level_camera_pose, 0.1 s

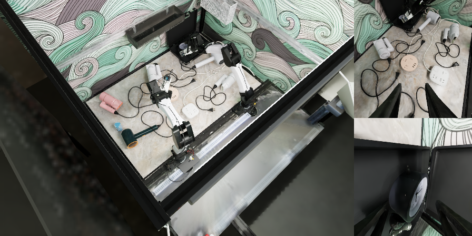R 95 1345 1304, -49 64 60, -40 -77 50, 89. L -47 1170 775, 27 68 68, 93 0 -37, 44. Camera 1401, 1 89 45, 100 -1 0
R524836576451564560460423550089 L488792444527568568593500463044

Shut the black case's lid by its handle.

R528827570451564559459423549090 L488792444528568568593500463044
